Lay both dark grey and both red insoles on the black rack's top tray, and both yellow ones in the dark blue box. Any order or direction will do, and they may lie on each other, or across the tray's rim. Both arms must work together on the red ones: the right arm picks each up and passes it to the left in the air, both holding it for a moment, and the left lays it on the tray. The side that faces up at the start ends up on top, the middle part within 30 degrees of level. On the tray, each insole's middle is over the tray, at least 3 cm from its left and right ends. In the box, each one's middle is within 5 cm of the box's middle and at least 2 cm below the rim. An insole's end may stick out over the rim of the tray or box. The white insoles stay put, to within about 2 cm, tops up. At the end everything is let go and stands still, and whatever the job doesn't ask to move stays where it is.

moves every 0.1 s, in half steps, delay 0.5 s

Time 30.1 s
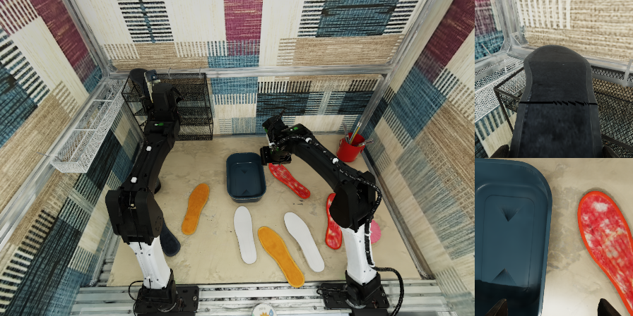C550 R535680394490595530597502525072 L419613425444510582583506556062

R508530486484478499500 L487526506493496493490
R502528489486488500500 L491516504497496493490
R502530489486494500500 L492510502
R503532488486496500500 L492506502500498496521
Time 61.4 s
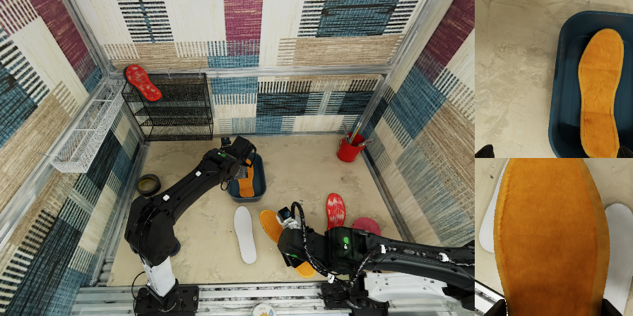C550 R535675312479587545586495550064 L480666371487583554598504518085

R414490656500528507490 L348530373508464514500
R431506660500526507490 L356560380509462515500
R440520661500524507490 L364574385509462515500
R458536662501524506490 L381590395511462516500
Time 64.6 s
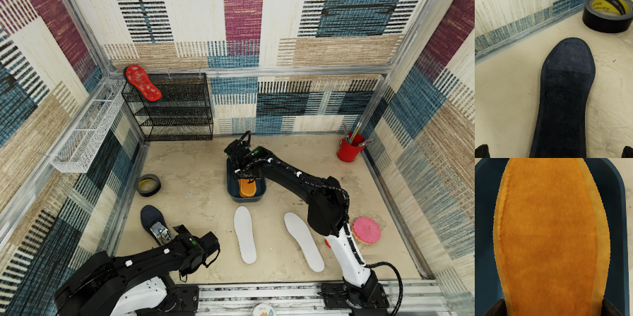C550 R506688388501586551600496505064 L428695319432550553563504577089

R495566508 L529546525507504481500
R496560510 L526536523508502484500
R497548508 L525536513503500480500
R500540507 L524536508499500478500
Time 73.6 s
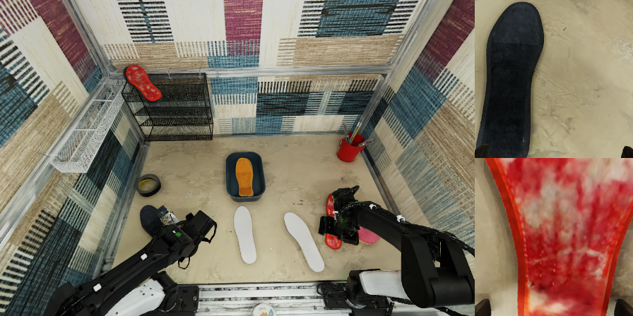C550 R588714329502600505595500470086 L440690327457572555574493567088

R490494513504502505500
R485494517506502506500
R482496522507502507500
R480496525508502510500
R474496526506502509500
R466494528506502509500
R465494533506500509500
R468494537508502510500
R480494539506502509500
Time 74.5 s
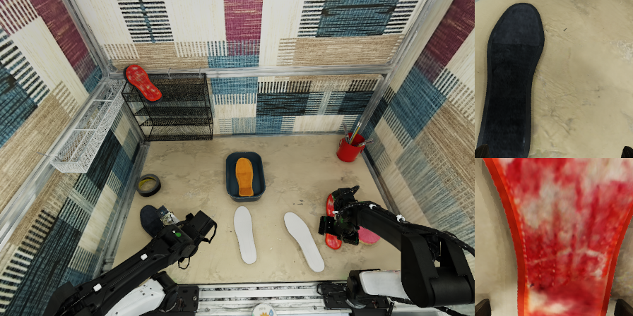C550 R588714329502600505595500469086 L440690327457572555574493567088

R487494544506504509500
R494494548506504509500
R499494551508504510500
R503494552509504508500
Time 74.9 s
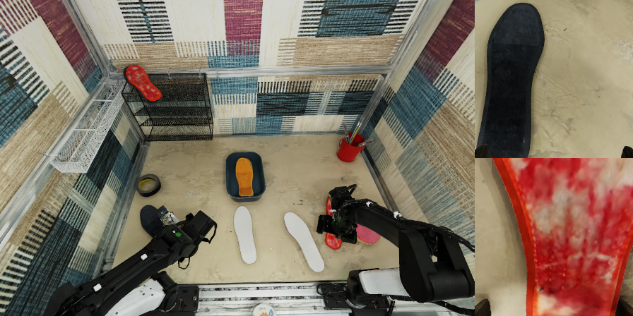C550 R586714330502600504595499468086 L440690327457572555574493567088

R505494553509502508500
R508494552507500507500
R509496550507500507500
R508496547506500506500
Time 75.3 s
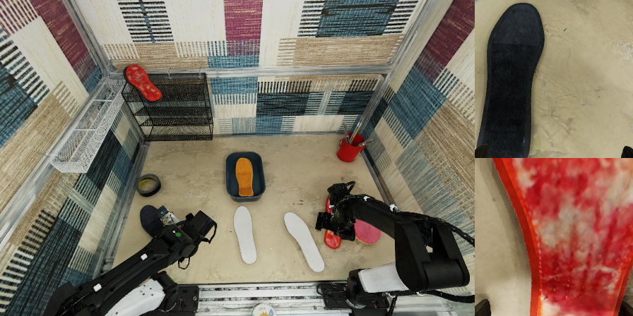C550 R586714333501600501594499466086 L440690327457572555574493567088

R507496545506500506500
R507496545506500506500
R510496544506502506500
R510496544503502502500
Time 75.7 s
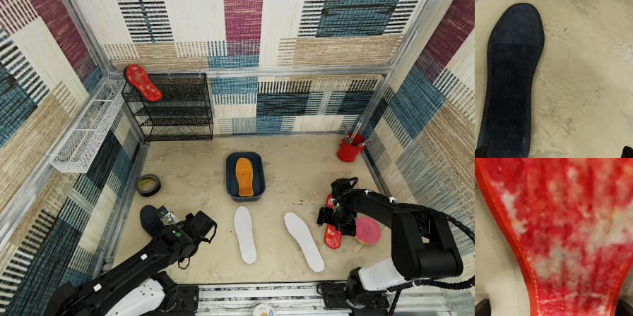C550 R589714338499600500593501463086 L440690327457572555574493567088

R510496544503502499500
R510500541501502498500
R511504540502502497500
R509510534
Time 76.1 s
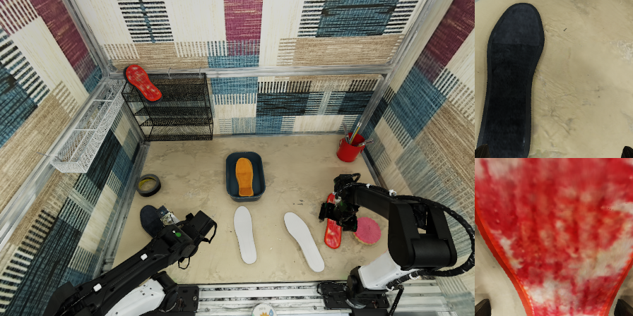C550 R591714342498600499593501462086 L440690327457572555574493567088

R509516531505500496500
R508518529508500495500
R508518529508502495500
R508516529509502496460
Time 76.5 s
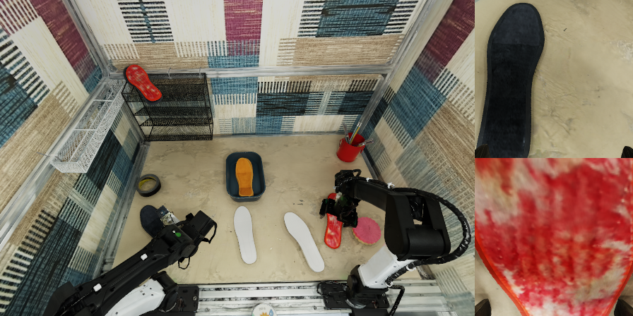C550 R592714345499600495592500461086 L440690327457572555574493567088

R508516529509502496460
R507516523508502495460
R505514522507502497460
R505502522507502497460 L494506499499498502500
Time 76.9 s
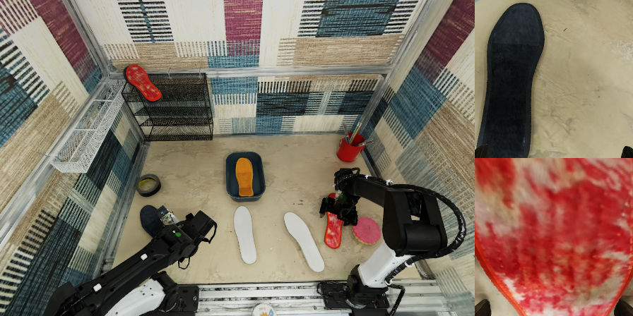C550 R592714345499600494592499462086 L440690327457572555574493567088

R503490521507502497460 L487510494
R498456522508502498490 L467526482497494508500
R492424524511502497490 L450538474498490511500
R470398538518504504490 L439548469499486513500
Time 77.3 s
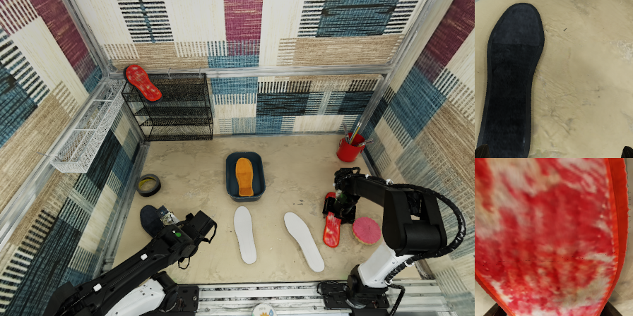C550 R593714346499600495592499462063 L440690327457572555574493567088

R449382544524504510490 L438552471499486513500
R410378557531502522490 L454552483501490510500
R383380566535502531490 L467552496505494508500
R362376563534502540490 L485546509507496504500
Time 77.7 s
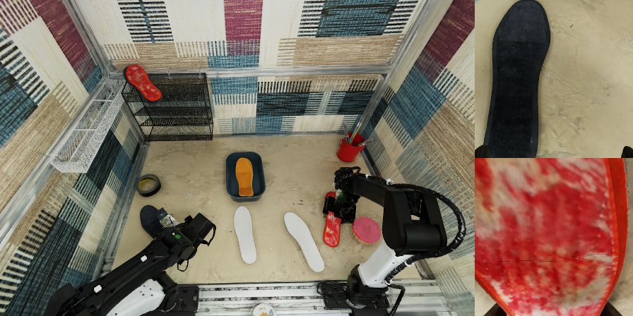C550 R593712348499600495592499461063 L436694324455572553573496568088

R354370560535502546490 L494542517509498501500
R355362547533500549490 L500534519508498498500
R357360533532498551490 L503530518511498497500
R365358517528496550490 L503522518511498497500
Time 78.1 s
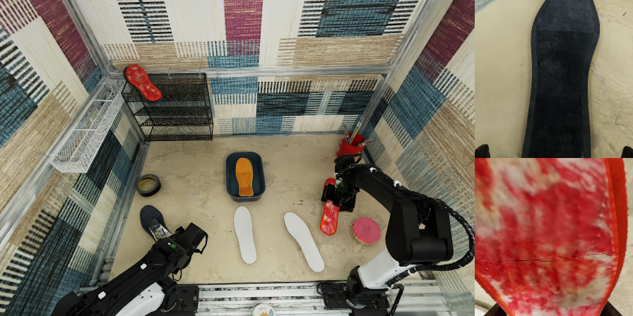C550 R584696356495599509592508462063 L427704318447571547569504572088

R370360508523494550490 L504516517509498496500
R399380503519496542490 L504514509505500496500
R423402499516496536490 L502514501
R453432496510498525490 L500512496
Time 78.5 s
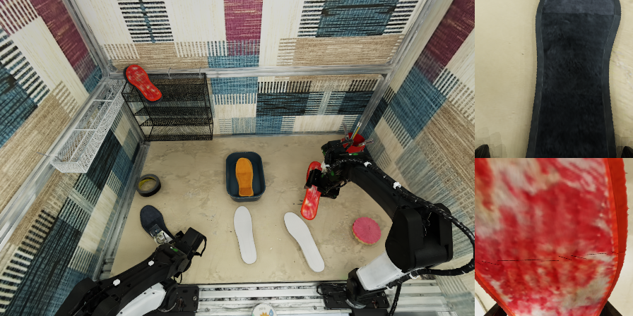C550 R564681364477595522589530466063 L426711318445570546568506573088

R466446498510498518490 L501512494495500497500
R473448502512498515490 L500514493495500497500
R476450501513498513490 L500514493495500497500
R477452502513496513490 L500512493495500497500
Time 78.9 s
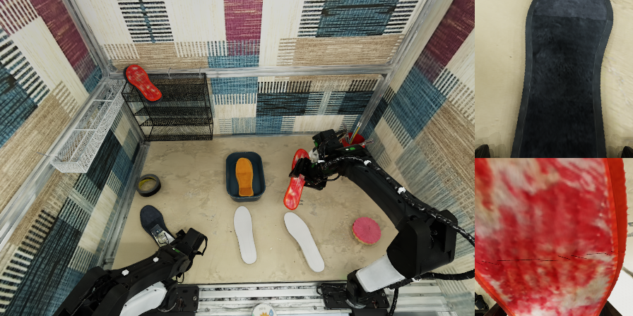C550 R549668365461588528584547471063 L426712321445567550568501573088

R477452502513496513490 L501512491493500496500
R481456504513496510490 L503512492493500496500
R485468505509498508490 L503510492495498497500
R492484505507500504490 L503508492
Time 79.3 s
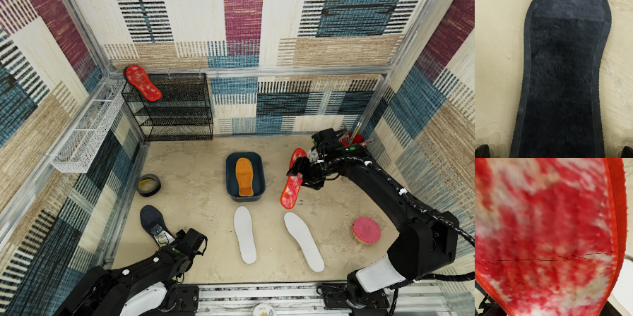C550 R548667365459587528582548469063 L426712321445566551568501573088

L503508495
R500504500 L504508493496500495500
R503508499 L504508493496500495500
R503508499 L504508493496500495500
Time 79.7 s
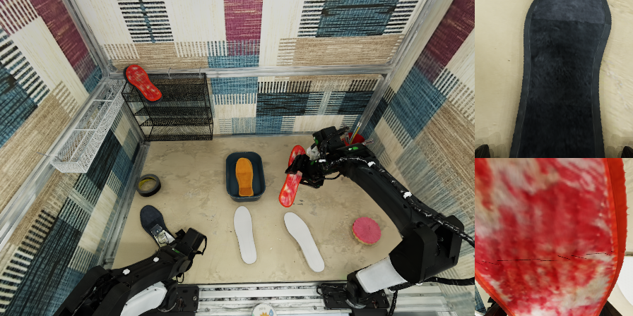C550 R545661365454583531580554473063 L426712321445566551568501573088

R502508497 L504508493496500495500
R502510497 L504508493496500495500
R502508497 L504508493496500495500
R503506499 L503508492496500495500
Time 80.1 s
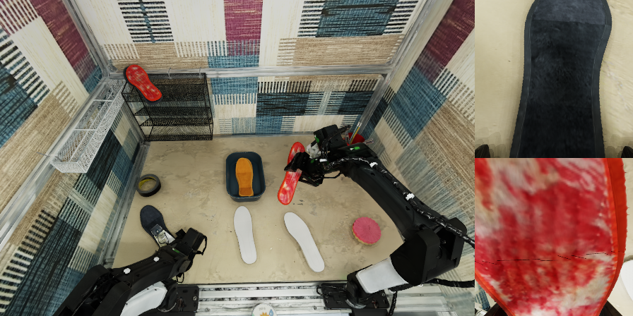C550 R545660366453582533579555474063 L426712321444566551568501573088

L503508492496500495500
L503508492496500495500
R490498505 L503510492495500497460
R476494511498500499490 L503510492495500497460
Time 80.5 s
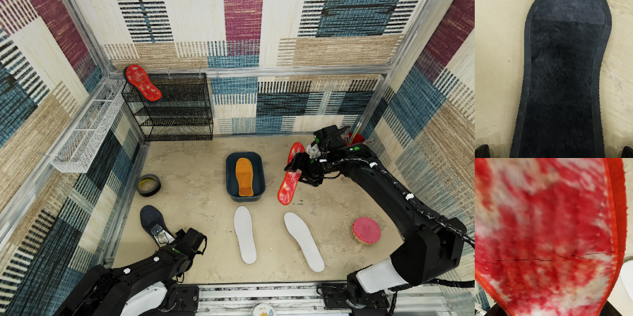C550 R545661365454582532579555473063 L426712321444566551568501573088

R434482523496504500490 L504512493493500496460
R400472539496506500490 L505510496496500495460
R369476541493510500490 L505510496496502495460
R359486533489514498490 L505510496496502495460
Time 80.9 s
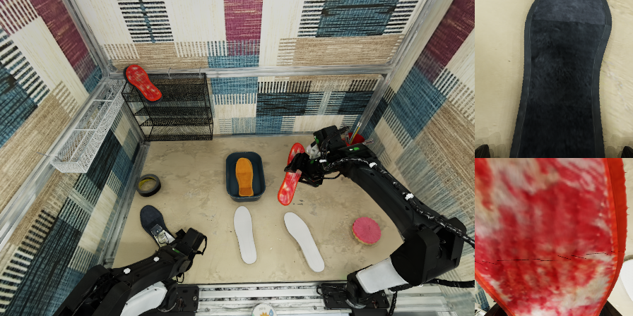C550 R545661365453582532579555474063 L426712321444566551568501573072

R368496519488518497490 L506498499496500495490
R378500511488520497490 L508488503496500495490
R419510506490520496490 L510456504496502495490
R453514508492518495490 L508424505
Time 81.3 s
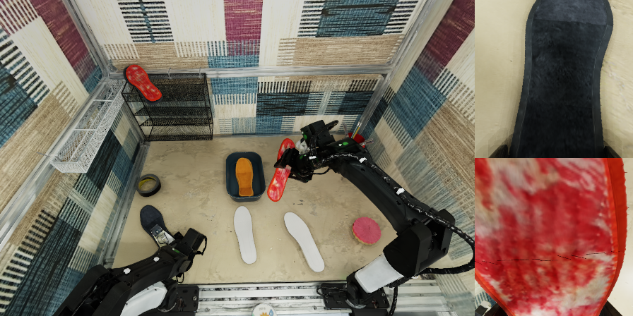C550 R529655369451581532579557477063 L426712321444566551568501574063

R488520511493516493490 L512382522505508503490
R500518514494512494490 L511350535513512513490
R504518512497508493490 L519328549522522521490
R503518511497506493490 L526316556526528526490
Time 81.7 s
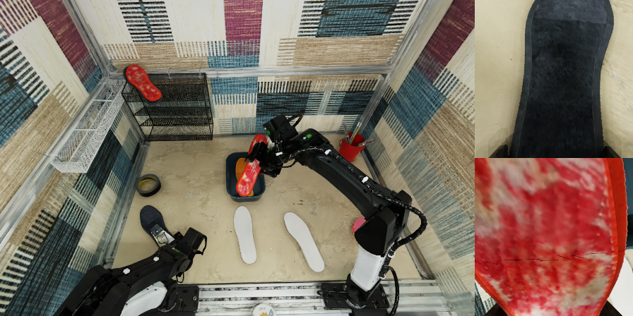C550 R505652369450581531577558473063 L426712320446569549568502574063

R503518511497504493490 L529304556533532530490
R503518511497504493490 L526292554539530532490
R501516510498502496490 L518280539544528532490
R501512506 L508274529548524530490
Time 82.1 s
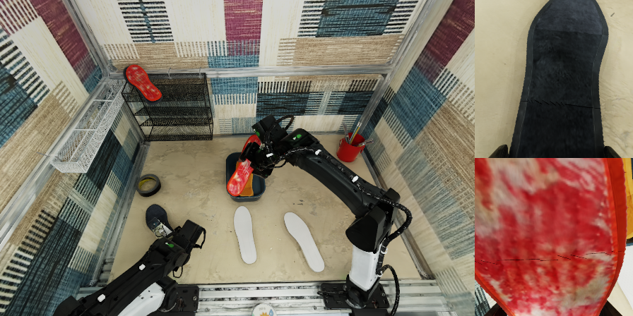C550 R504652369451582531576557468063 L432697323454572552572496569063

R502504504 L502272523547520527490
L495274523547516527490
L502294553542510524490
L510316582538506522490
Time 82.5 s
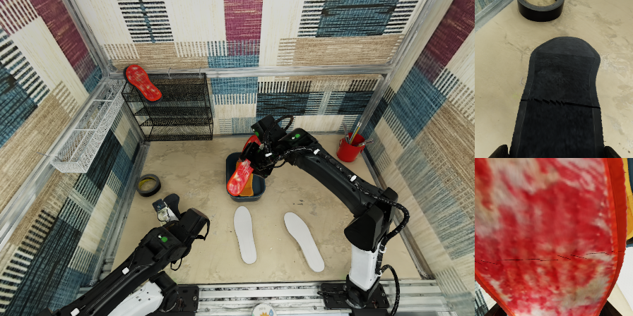C550 R504654370453583531576555467063 L441673330464565567585493552063

L514336622536504522490
L518346648537504521490
L508336661545508519490
L502324664552510518490
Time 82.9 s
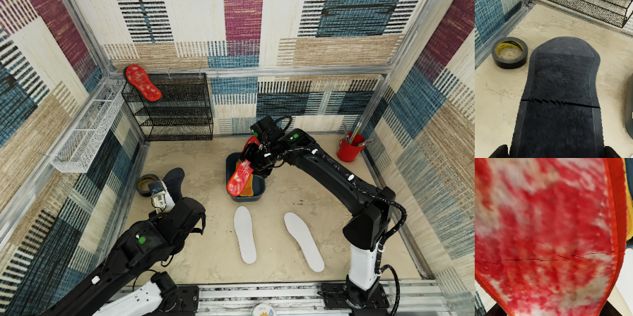C550 R504654370454583531576555467063 L446644334475552581593488536063

L482312649558508520490
L473308638561506524490
L470332601555502522490
L472356567549498519490
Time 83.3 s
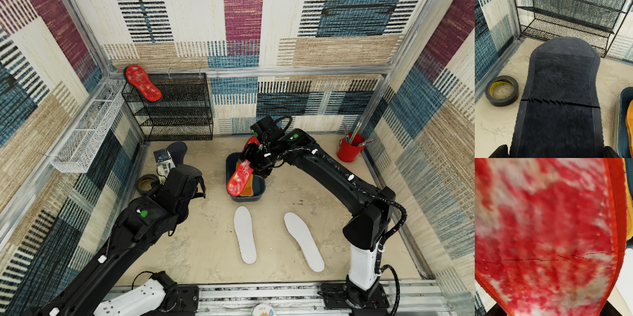C550 R504654370454583531576555467063 L449632354472548583595498533063

L478378531542496512490
L478390512538492507490
L476398504536488503490
L476404501534486502490
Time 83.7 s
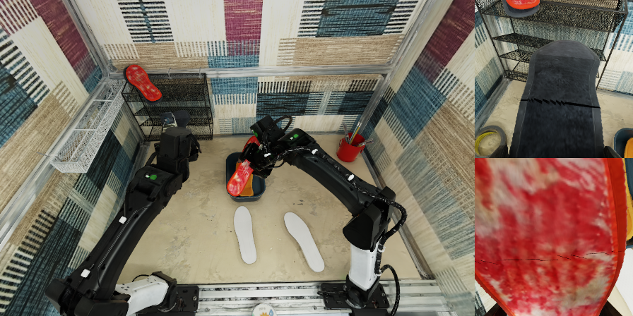C550 R504654370454583531576555467063 L447618377475535590597502526063

L475408499532486501490
L473410497531484500490
L473418497528484501490
L476436497523486500490
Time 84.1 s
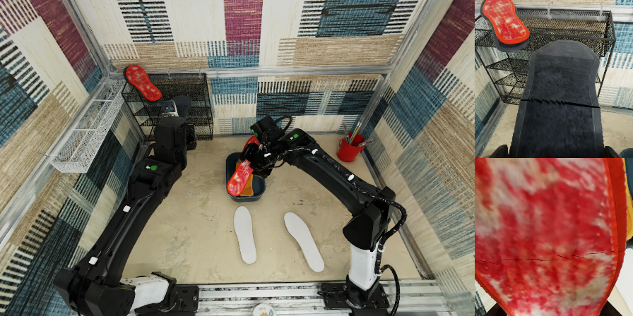C550 R504654370454583531576555467063 L448615381478530593598506521063

L480464497514488500490
L488484497507492500490
L495492497
L499496497
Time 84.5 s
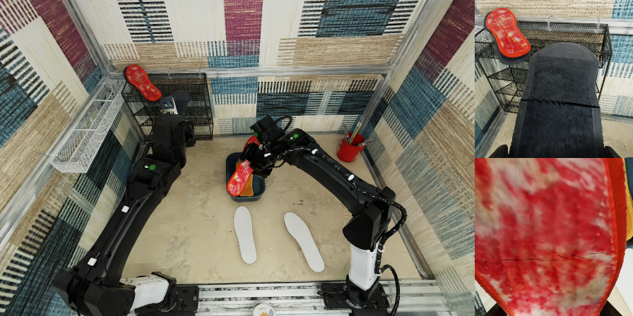C550 R504654370454583531576555467063 L447608381477523595597505523063

hold
hold
hold
hold
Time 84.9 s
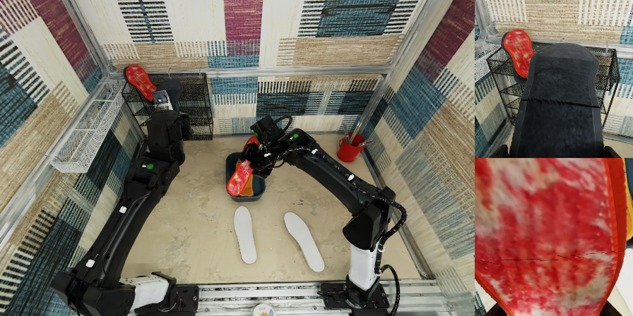C550 R504654370454583531576555467063 L445603381471516594596504528063

L507498516503498499490
L508494533506492501490
L520494578515478502490
L532500619520466505490
L545522639521458504490
L543536635522452502490
L520536619522452499490
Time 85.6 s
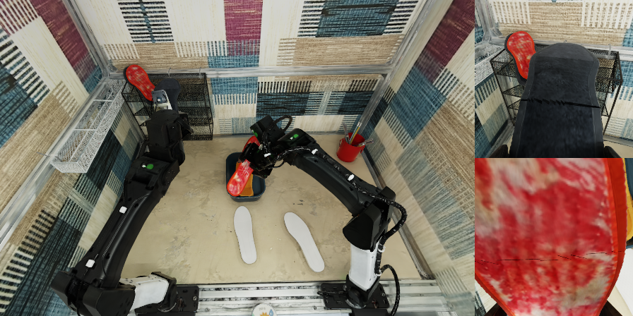C550 R504654370454583531577555467063 L444602382470515594595503530063

L501524609520454498490
L475516597515460498490
L461518593508468498490
L450538580498476496490
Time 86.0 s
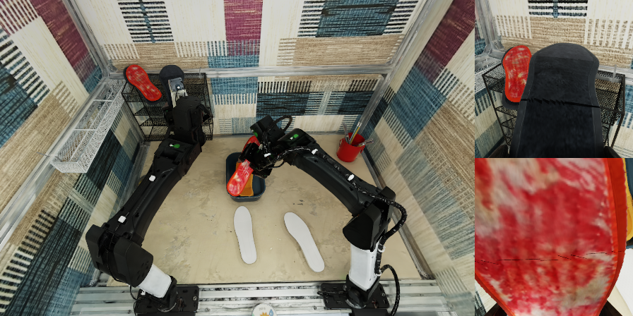C550 R504654370454583531576555467063 L452606403455506589589503545063

L452556569486482496490
L469572549477490495490
L488582535471498494490
L497582524471500494490
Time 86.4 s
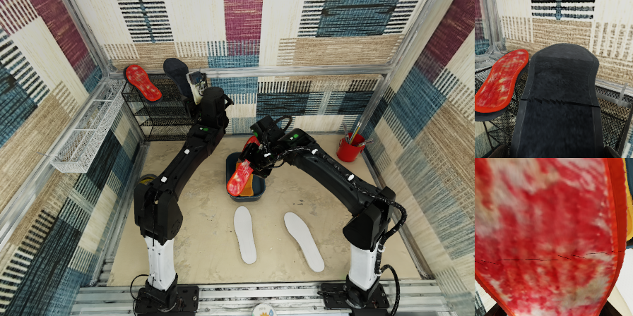C550 R504654370454583531576555467063 L453608420439498579579495561063

L500576519474500496490
L502568515478502498490
L502564515480502502490
L504558517483502501525
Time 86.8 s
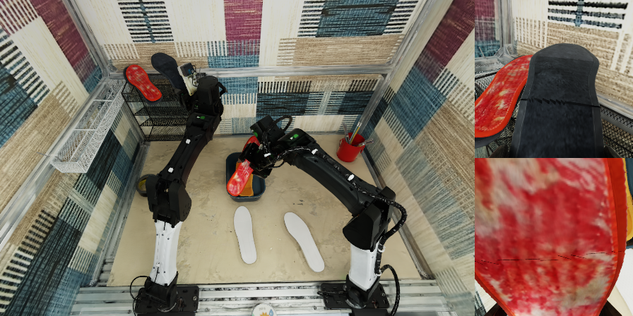C550 R504654370454583531576555467063 L445609427432501573573492568063

L502552515485502502525
L502550515485502502522
L502548515486502503500
L512542507487500502500
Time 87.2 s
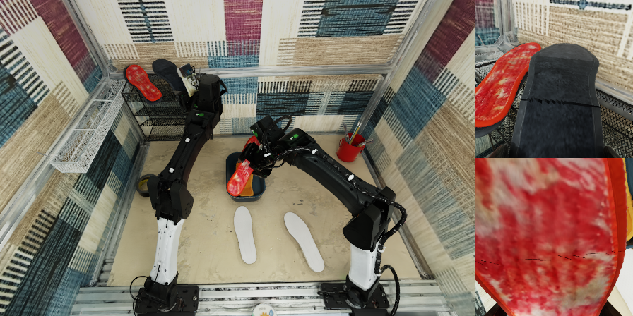C550 R504654370454583531577555467063 L445612427432506573572493569063

L521532497490500501500
L543516468493500500500
L561496444
L578472412498506503500
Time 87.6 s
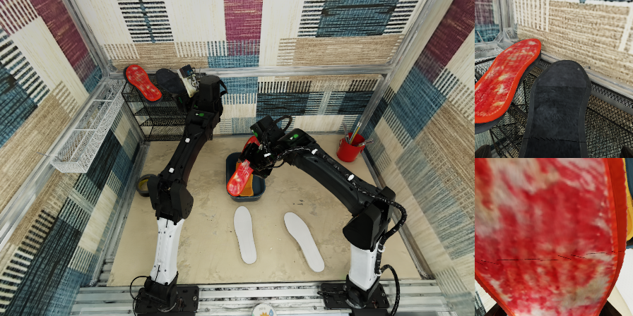C550 R504654370454583531577555467063 L445614428432508573573495569086

L588448390496514507500
L573410368495524511500
L552370356499532513500
L534354340498544518500
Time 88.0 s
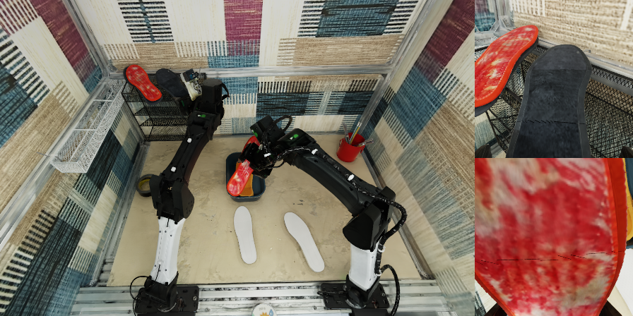C550 R504654370454583531577555467063 L448620427431511572572497570086

L531356333495554523500
L529384325494562529500
L531412326494566536500
L529456329493568545505
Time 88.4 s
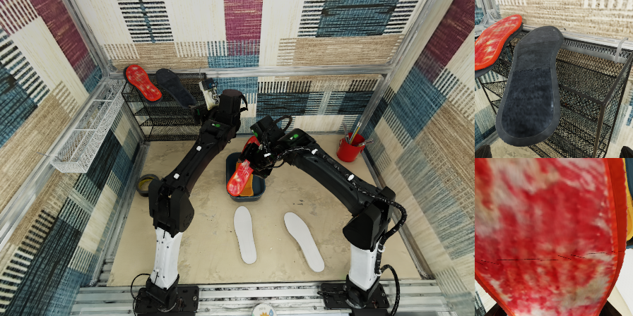C550 R504654370454583531577555467063 L464616412441514580581508558086

L527480335496570547505
L540522364500564545500
L553552392505558541500
L575596429508546533500
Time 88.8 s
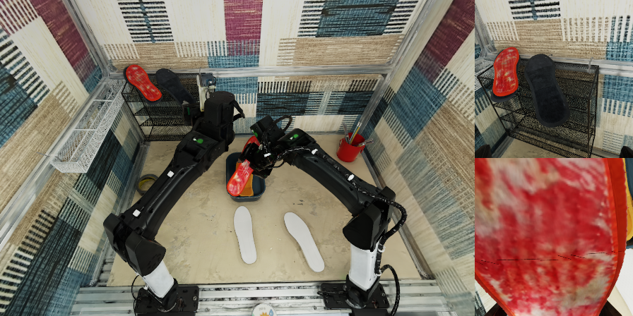C550 R504654370454583531577555467063 L468595385465510593593516533086

L591622453511538528500
L586630457513532520500
L571622450517530511500
L545604436522526502500
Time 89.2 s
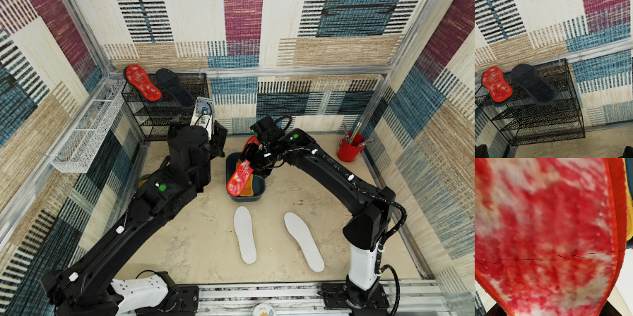C550 R504654370454583531577555467063 L472596362495508600593536502090

L528590425526526495500
L512578425527522491500
L499570429525520490500
L491534447522512488500
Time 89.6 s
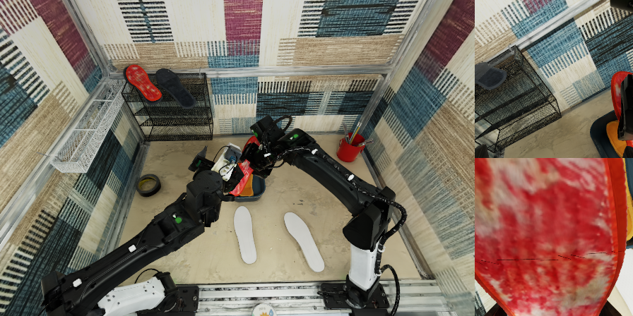C550 R504654370454583531577555467063 L487627355513514598582554481090

L486506463519508484500
L488474481516502482500
L489466488513500482500
L491470492510498487500
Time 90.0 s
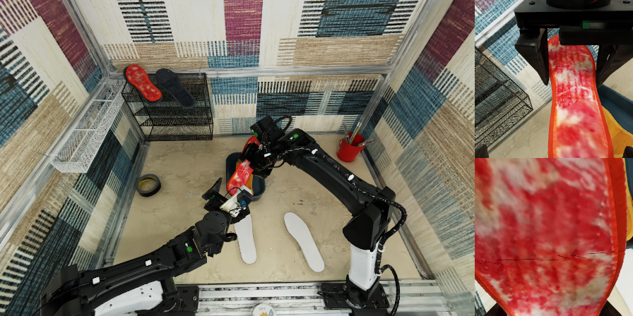C550 R504654370454583531577555467063 L492650343528511595574561471090

L491478492507500488500
L493482493505500492500
L493484493505500492500
L494488494504500493500
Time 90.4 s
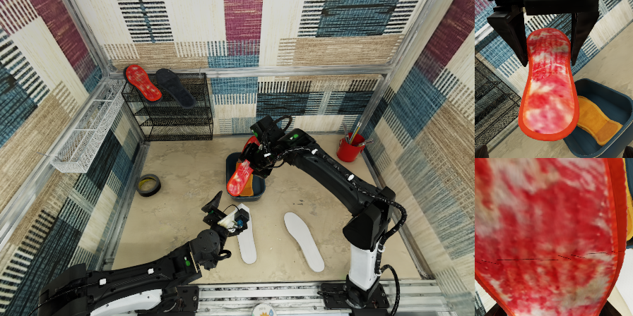C550 R504654370454583531577555467063 L492654339532506595574560471090

L495494497
hold
hold
hold
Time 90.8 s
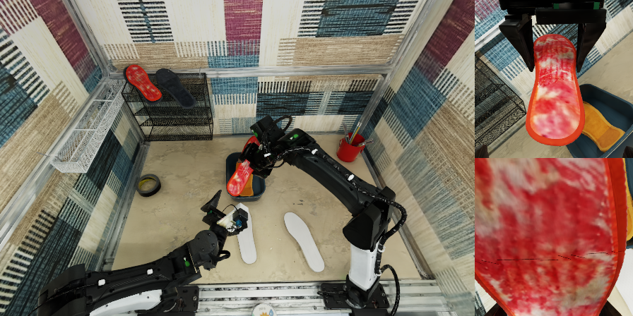C550 R504654370454583531577555467063 L491651339532503595576559472090

hold
hold
L505506510
L509508520
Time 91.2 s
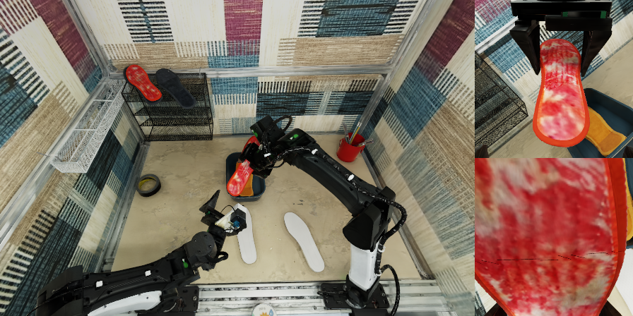C550 R504654370454583531577555467063 L490650338532501595577557473090

L518512539498500503500
L524512555
L532502562
L538484564503508492500
L538470557506508490500
L534466552506508490500
L529470537506508490500
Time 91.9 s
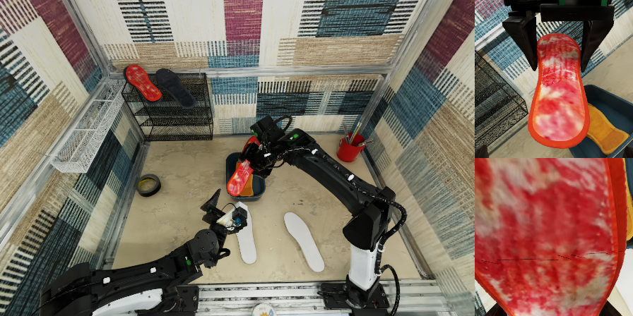C550 R504654370454583531577555467063 L491655343529505595575560474090

L524474526505508492500
L518476516504506493500
L514478511503504495500
L512478507503504495460
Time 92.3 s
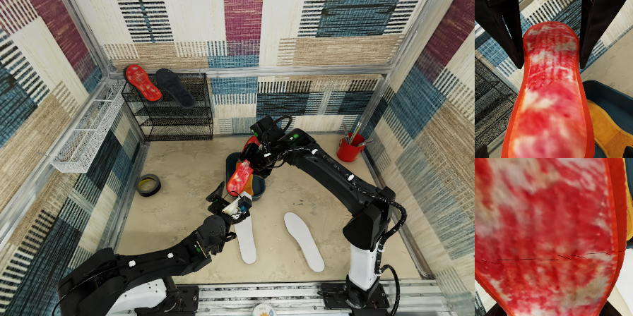C550 R504654370454583531577555467063 L494657352529506595575561473090

L508482505503502495460
L508482503503502495460
R497496501 L507484500502502497460
R497498501 L506484501502502497460
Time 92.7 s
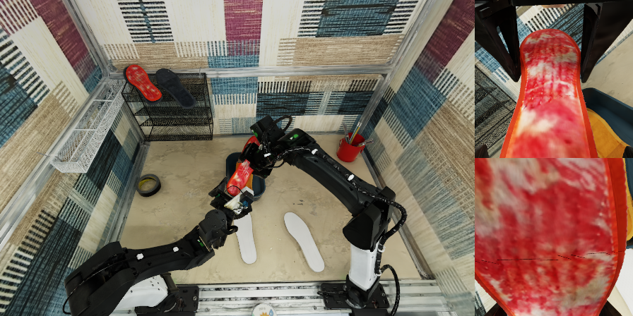C550 R504654370454583531577555467063 L496656354531505595575560472090

L506484501502502497460
L506484501
L506484501
L506484501
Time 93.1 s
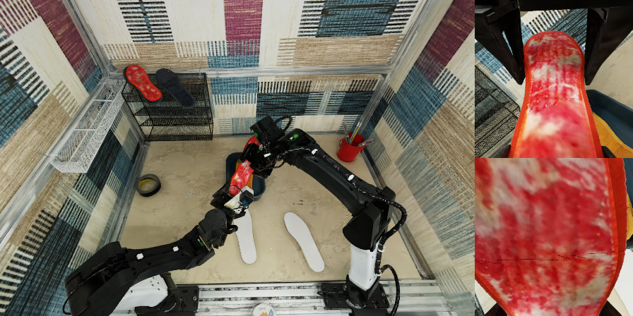C550 R504654370454583531577554467063 L495656355531504595575560472058

L506484501
L506484501
L506486501
L506486501
L504486500503502495490
L504486500503502495490
L504488500503502495490
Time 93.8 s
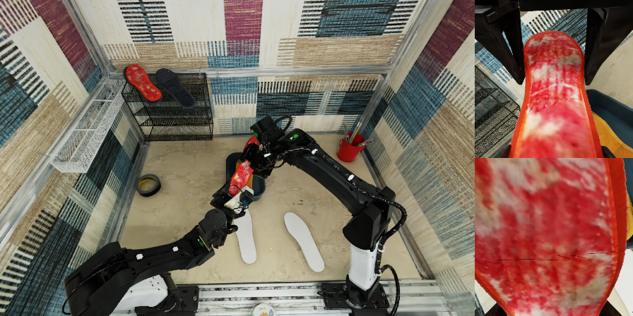C550 R504654370454583531577555467063 L495656355531505595575560472058

L504488500503502495490
L504488500503502495490
L504488500503502495490
L504488500503502495490
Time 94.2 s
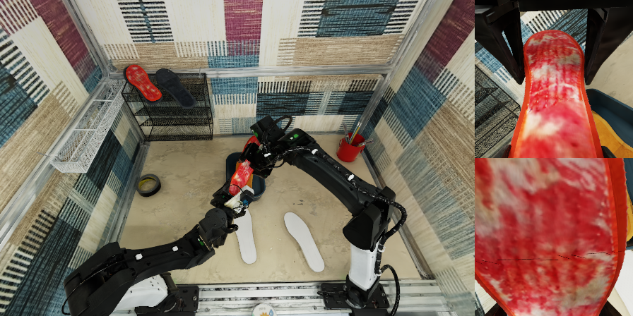C550 R504654370454583531577555467063 L495656355531505595575560472058

L504488500503502495490
L504488500503502495490
L504488500503502495490
L503490499
L503490499
L503490499
L503490499
L503492499
L503492499
L503492499
L503492499
L501492498
L501492498
L501492498
L501492498
L501492498
L501492498
L501494498
R500500500498502499531 L501494498
R500498500498502499531 L501494498
R501498498498500499527
R505498496500496496500 L484546507488492519490
R511492493501494494500 L478578510480488532490
